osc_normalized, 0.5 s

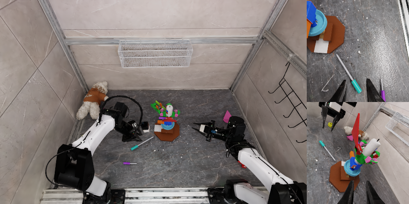R 281 -151 216, 46 86 -19, 78 -30 54, 20. L 257 136 152, -3 -61 -79, -100 4 1, 30. Camera -122 67 897, 64 -1 -77, -1 -100 0

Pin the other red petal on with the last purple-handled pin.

[-0.097, -0.193, -0.034, -0.016, 0.250, -0.278, 0.52, -0.292, 0.273, -0.218, 0.343, -0.015, 0.009, 0.22]
